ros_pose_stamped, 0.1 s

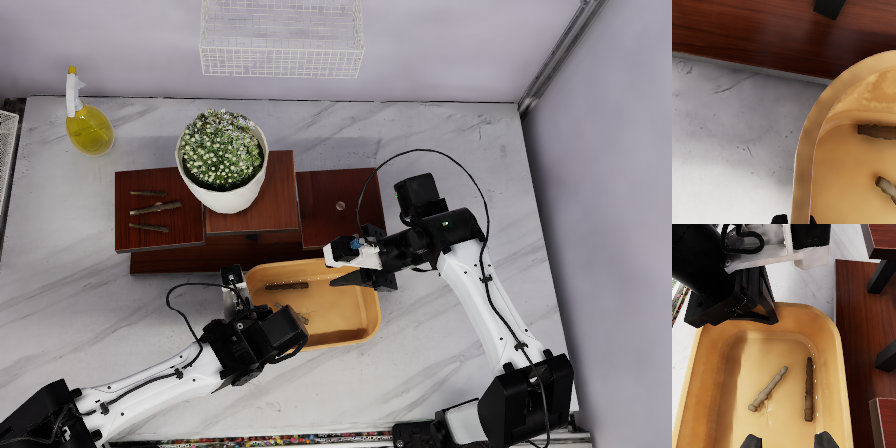R 264 -102 219, -6 80 -60, 100 9 3, 23. L 231 50 104, 57 2 -82, 14 -99 7, 6. Camera -26 19 1145, 37 -13 -92, -9 -99 10
right_pose: {position: {x: 0.2640, y: -0.1023, z: 0.2185}, orientation: {x: -0.598, y: -0.665, z: -0.311, w: 0.321}}
right_gripper: {position: 0.0230}
left_pose: {position: {x: 0.2312, y: 0.0500, z: 0.1043}, orientation: {x: 0.952, y: 0.078, z: 0.297, w: 0.012}}
left_gripper: {position: 0.0063}

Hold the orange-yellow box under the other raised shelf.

right_pose: {position: {x: 0.2450, y: -0.0736, z: 0.2053}, orientation: {x: -0.626, y: -0.663, z: -0.302, w: 0.278}}
right_gripper: {position: 0.0282}
left_pose: {position: {x: 0.2303, y: 0.0851, z: 0.1189}, orientation: {x: 0.948, y: 0.073, z: 0.306, w: 0.043}}
left_gripper: {position: 0.0005}
